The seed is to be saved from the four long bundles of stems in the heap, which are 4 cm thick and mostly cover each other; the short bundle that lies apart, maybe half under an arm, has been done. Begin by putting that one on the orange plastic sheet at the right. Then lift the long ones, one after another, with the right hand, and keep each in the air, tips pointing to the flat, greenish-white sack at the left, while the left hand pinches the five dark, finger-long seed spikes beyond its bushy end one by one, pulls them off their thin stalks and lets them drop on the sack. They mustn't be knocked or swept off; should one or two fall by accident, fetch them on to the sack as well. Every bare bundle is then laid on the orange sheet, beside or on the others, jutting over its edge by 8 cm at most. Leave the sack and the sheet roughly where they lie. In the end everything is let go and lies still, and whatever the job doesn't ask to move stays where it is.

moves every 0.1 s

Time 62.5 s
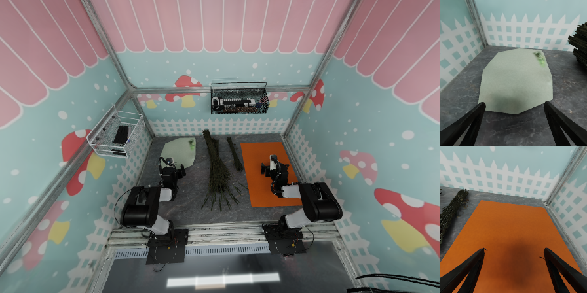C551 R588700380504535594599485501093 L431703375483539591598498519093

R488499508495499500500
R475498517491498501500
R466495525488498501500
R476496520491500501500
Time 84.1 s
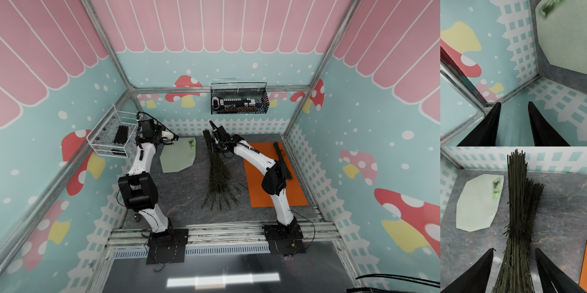C551 R496679392466580549593522529065 L414656411490549587473583450043

R504494504503502499500
R503494504
R502496503
R501496501
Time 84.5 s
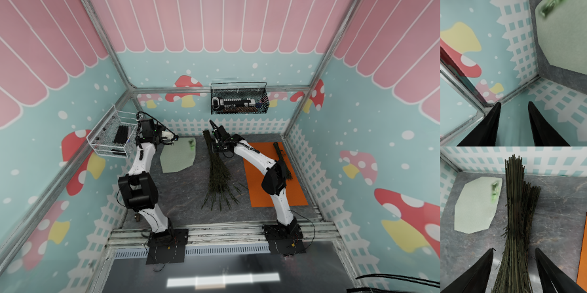C551 R497678393468579551594520528065 L414656411491549587473583450043

R501498500
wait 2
R495512504
R490522507500499500500
R489525508
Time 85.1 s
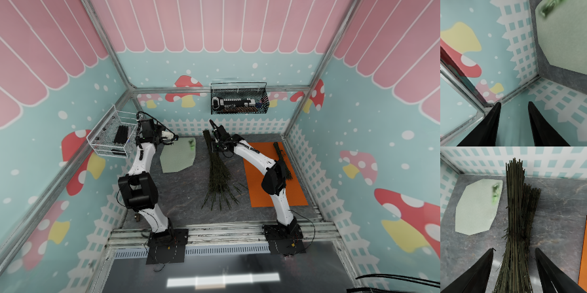C551 R496678394467578553594520528065 L414656411491549587473583450043

R489533508499498499496
R491534507
R492530507
R493522505
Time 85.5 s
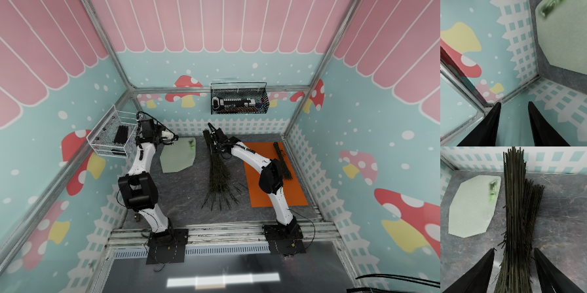C551 R494685396468579552594520528062 L414656411491549587473583450043

R494520505
R495519504
R495521504
R495523503
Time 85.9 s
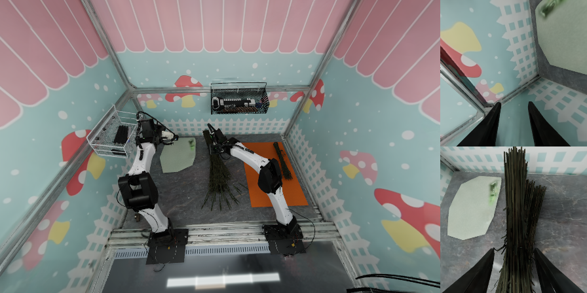C551 R493687397467578553594520528062 L414656411491549587473583450043

R495524503
R496523503
R496521502
R497518501
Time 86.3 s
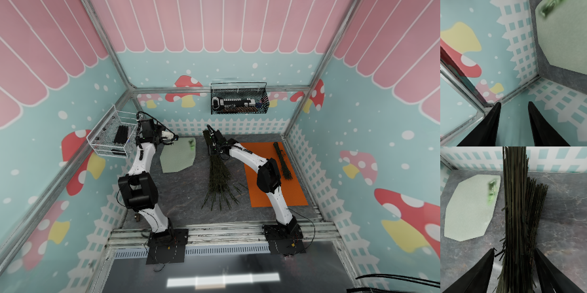C551 R492690398467578553594520528062 L414656411491549587473583450043

R497516500
R498515500
R498515499
R498515499
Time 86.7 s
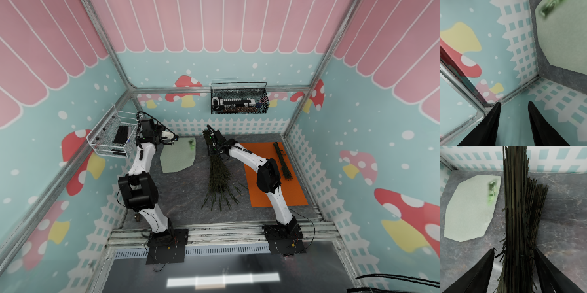C551 R492690398467578553594520529062 L414656411491549587473583450043

R498515499
R498513499
R499509499
R499503499
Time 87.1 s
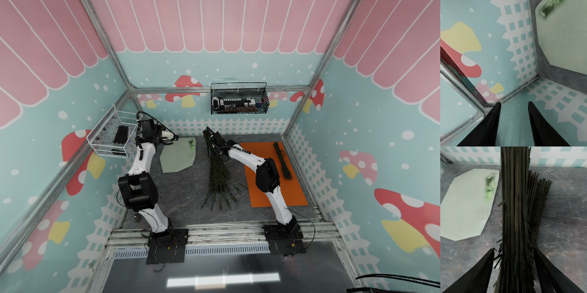C551 R492695398467580551594519530062 L414656411491549587473583450043

R499498499
R499497500
R500497500
R500497500
R500498500
R500498500
R500498500
R500498500
R500498500
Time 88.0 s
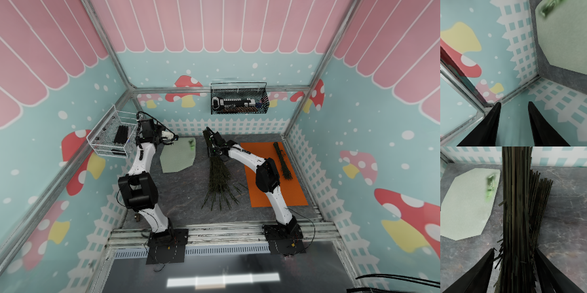C551 R492695398467579551593520530062 L414656411491549587473583450043

R500498500500501500460
R500498500500501500460
R500498500500501500460
R501498501500501500462
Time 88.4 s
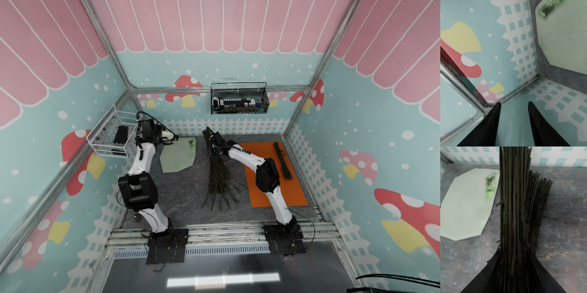C551 R492695398467579551593520530038 L414656411491549587473583450043

R501498501500501500462
R501498500500501500463
R500488500
R501478500
R501469501
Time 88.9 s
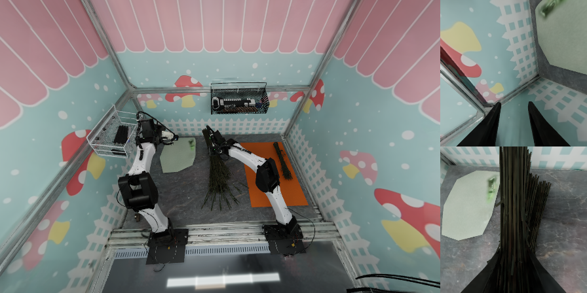C551 R492692398467579551593520530038 L414656411491549587473583450043

R501468501
R502483499
R504498497498500498490
R505510496496500497490
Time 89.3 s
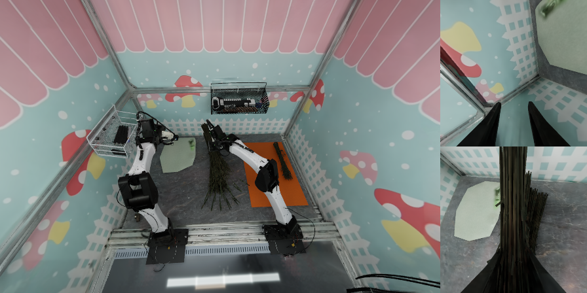C551 R491681399465577553593521530038 L414656411491549587473583450043

R504511498497500497490
R502509498
R501507499
R500504500
